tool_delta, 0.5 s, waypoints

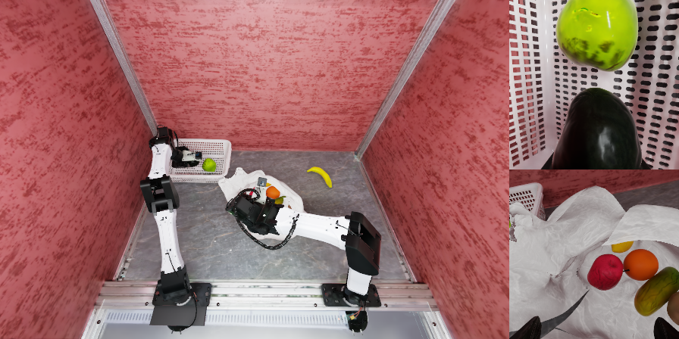R 16 694 433, 2 52 85, 98 14 -11, 82. L -331 791 705, 23 88 42, 2 43 -90, 44. Camera 883, 1 77 64, 100 -1 0

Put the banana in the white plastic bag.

R573557486504480479486 L553529419502504486456
